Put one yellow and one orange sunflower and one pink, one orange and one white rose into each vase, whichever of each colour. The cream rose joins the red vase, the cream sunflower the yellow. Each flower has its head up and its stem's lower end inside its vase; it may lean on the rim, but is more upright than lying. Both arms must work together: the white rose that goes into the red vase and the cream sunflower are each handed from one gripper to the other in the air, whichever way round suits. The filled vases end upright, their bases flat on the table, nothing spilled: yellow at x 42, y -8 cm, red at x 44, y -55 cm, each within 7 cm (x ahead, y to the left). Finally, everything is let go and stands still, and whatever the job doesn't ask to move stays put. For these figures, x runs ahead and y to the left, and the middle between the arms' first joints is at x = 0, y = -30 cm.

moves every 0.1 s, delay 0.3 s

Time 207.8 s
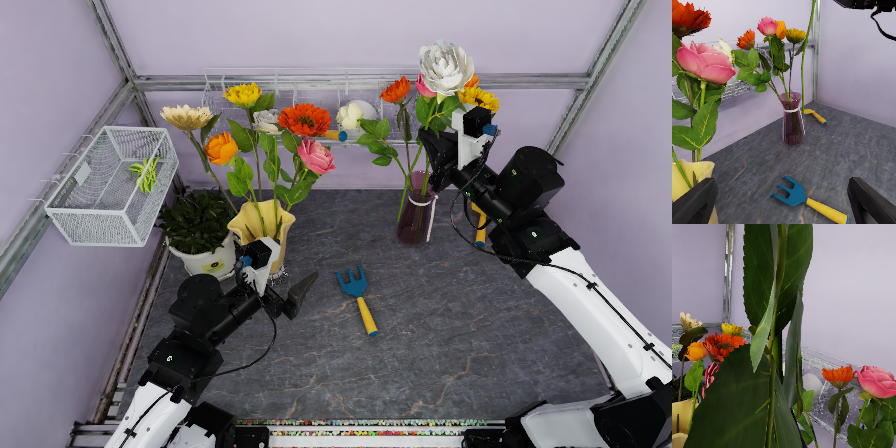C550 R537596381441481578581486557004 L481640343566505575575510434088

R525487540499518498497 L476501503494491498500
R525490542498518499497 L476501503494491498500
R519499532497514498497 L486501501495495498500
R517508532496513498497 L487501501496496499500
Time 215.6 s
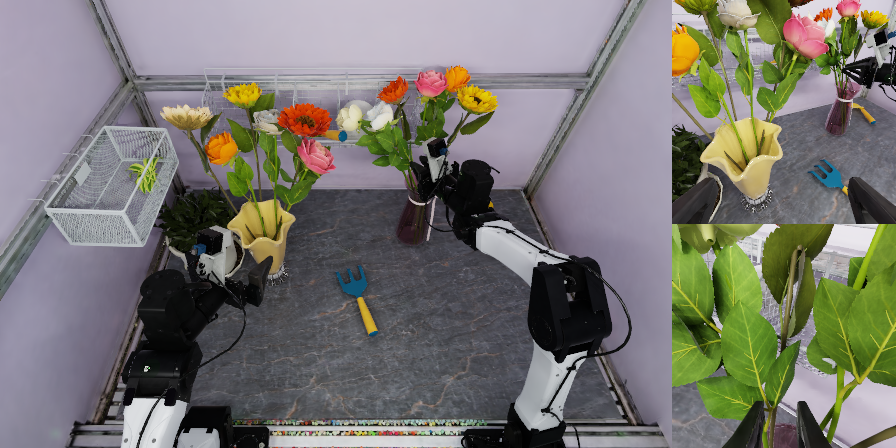C550 R549652424454508588586481547026 L459641348540514590591500459088

R524480460505501500500
R526470461508501501500
R525472461508500501500
R523480461506500501500
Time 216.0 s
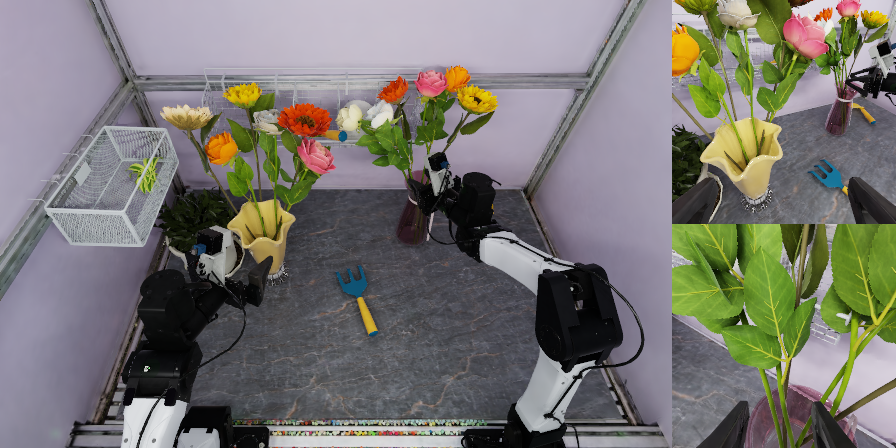C550 R551659416454514588586483548047 L459641348540514590591500459088

R522487461505500501500
R515502474504504504500
R508514487504507506500
R504524499502510509500
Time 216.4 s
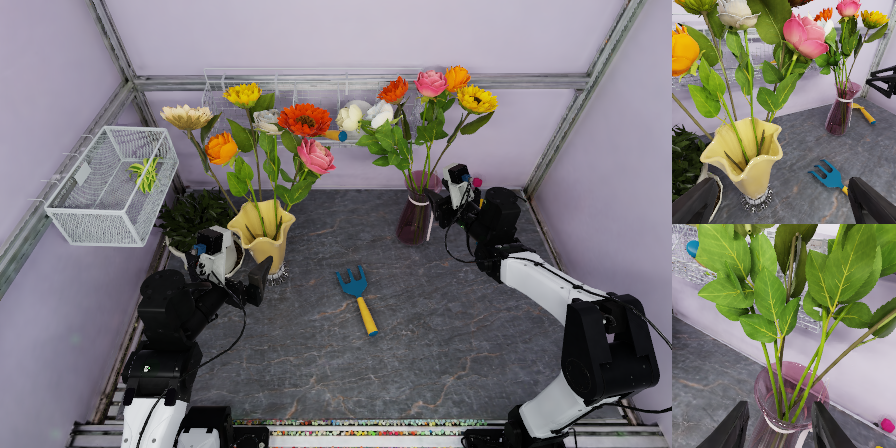C550 R558655404455511589587483546047 L459641348540514590591500459088

R502528504502512510500
R503516506502510508500
R505512508504510508540
R506506509505511509540
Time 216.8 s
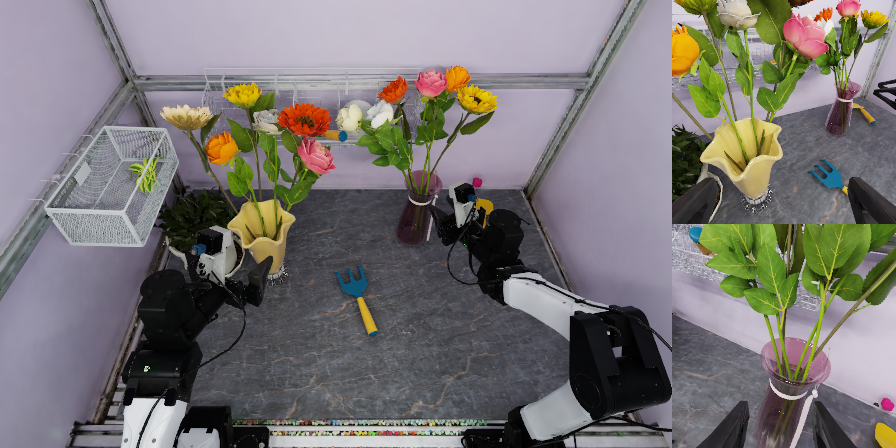C550 R560664398459510591590487542047 L459641348540514590591500459088

R504510509505510509523
R503508506503508506500
R504502506504506505500
R504498507505505504500
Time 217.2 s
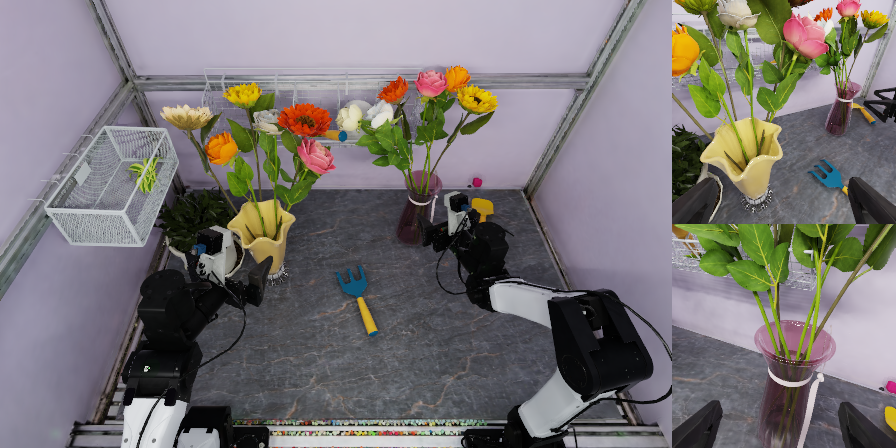C550 R559672400466508594594494534087 L459641348540514590591500459088

R503501507504505504500
R502504507503504503500
R501502506503503503500
R501500506503503502500
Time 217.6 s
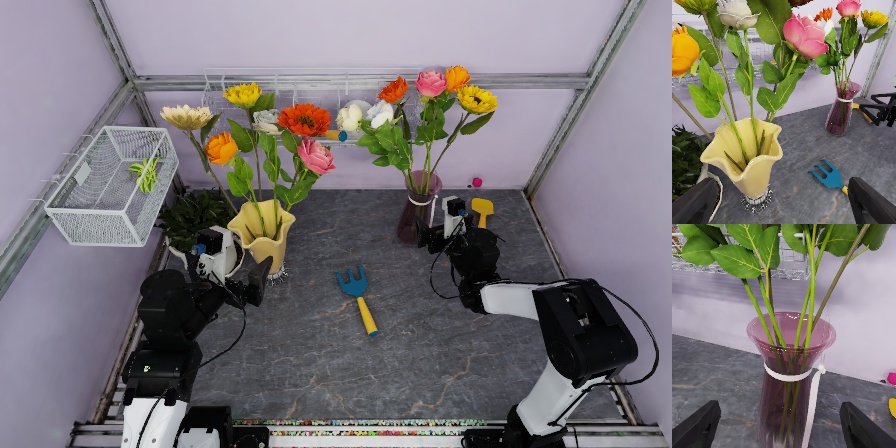C550 R560675402471506595595498530089 L459641348540514590591500459088

R501500506503503502500
R500499506503503502500
R501497506503503502500
R502494505504502502500
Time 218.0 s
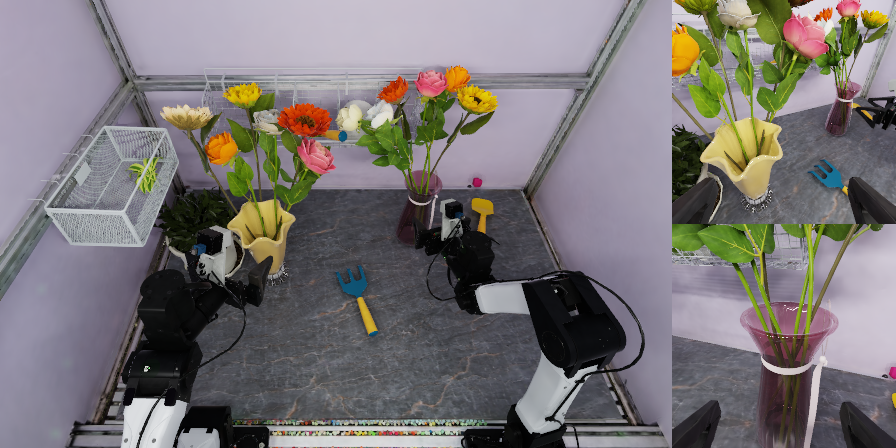C550 R559679403472506596596499528089 L459641348540514590591500459088

R502490504504502501500
R502490504504502501500
R502491504503502501500
R502491504503501501500
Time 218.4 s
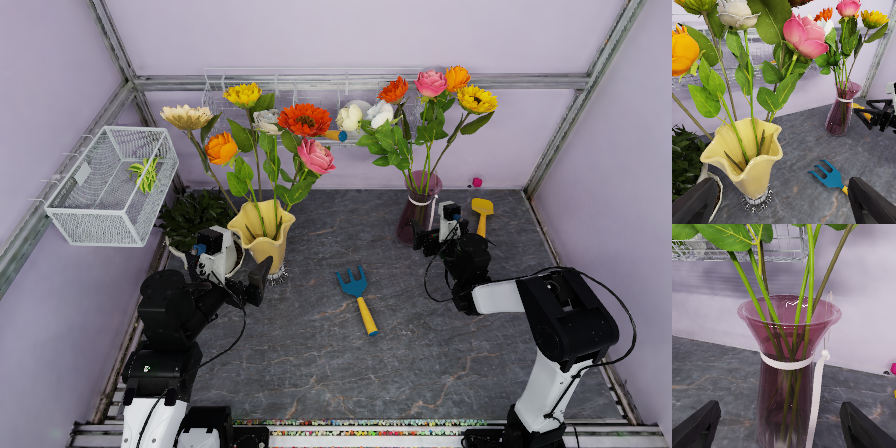C550 R559681404473505596596500527089 L459641348540514590591500459088

R501492503
R501494503
R501497502
hold
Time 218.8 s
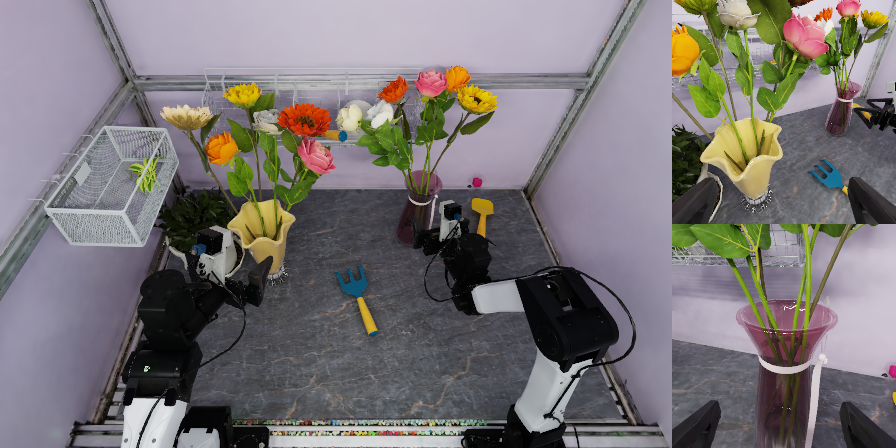C550 R559680404474504597597500526089 L459641348540514590591500459088

hold
hold
hold
R498505512
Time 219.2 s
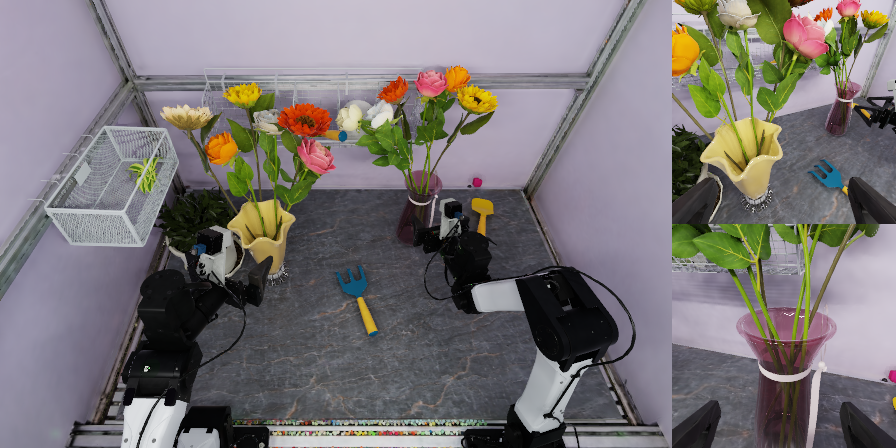C550 R559678405474502597597500526089 L459641348540514590591500459088

R496508523
R496508521
R496506519
R496503517
R496503520
R497507514
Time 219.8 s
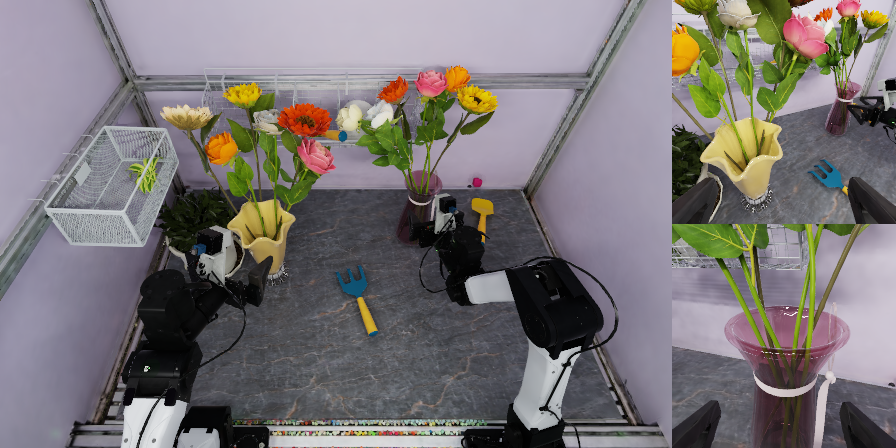C550 R558680411474502597597500526089 L459641348540514590591500459088

R498510511497500499500
R499510509496500499500
R499508510497500499500
R499507509497500499500
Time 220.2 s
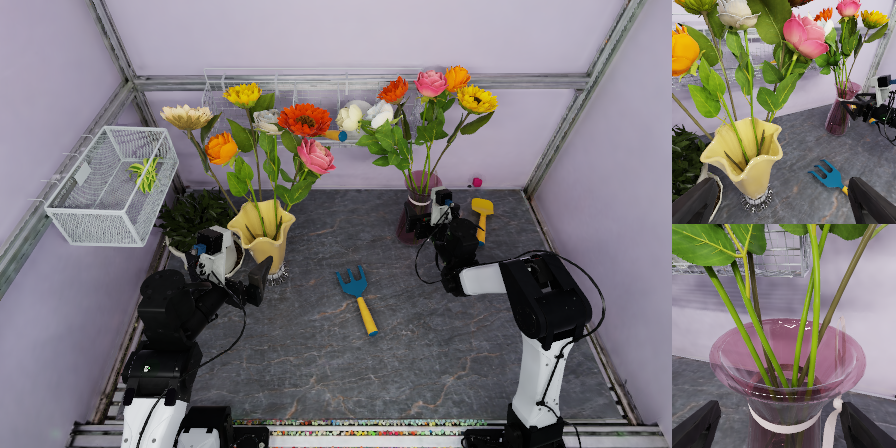C550 R556679417474499597597500526089 L459641348540514590591500459088

R499508509497500499500
R499509509497500499500
R499510508497500499500
R500509505497500499500
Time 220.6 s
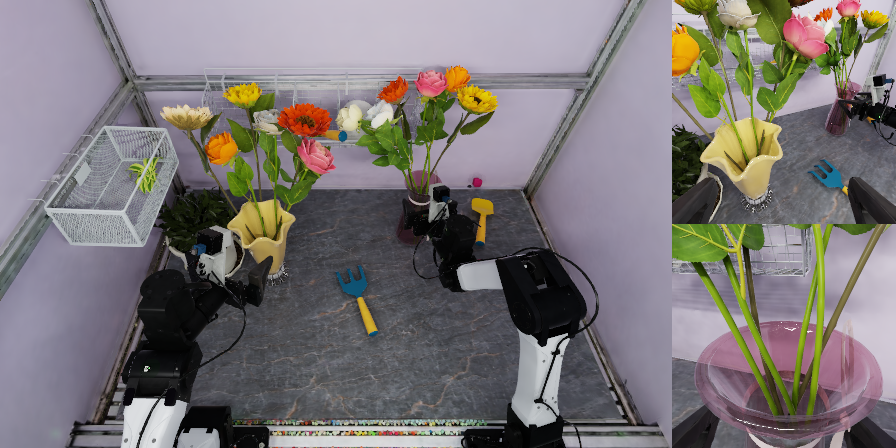C550 R555679420474499597597500526089 L459641348540514590591500459088

R501509502497500499500
R501507501497500499500
R501507501497500499500
R501507501497500499500
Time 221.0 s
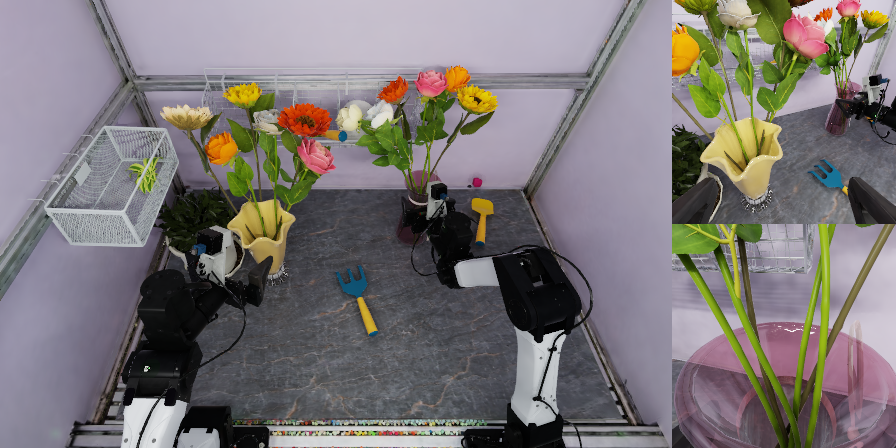C550 R555680422474500597597500526089 L459641348540514590591500459088

R501506500497500499500
R501506500
R501504500
R501502500
hold
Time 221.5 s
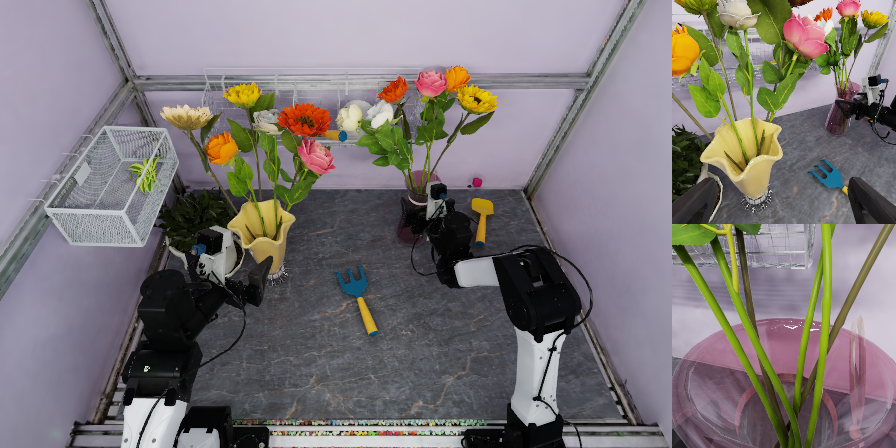C550 R555681422474501597597500526089 L459641348540514590591500459088

hold
hold
R500499500500500500460
R500499500501500500460
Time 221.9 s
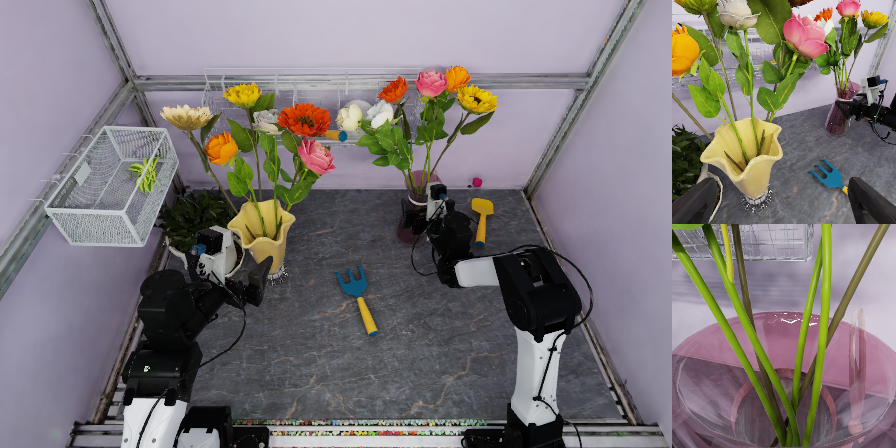C550 R555682422474503597597500526089 L459641348540514590591500459088

R500499500501500500460
R499499499501499500460
R499499499500499500460
R499499499501499500460
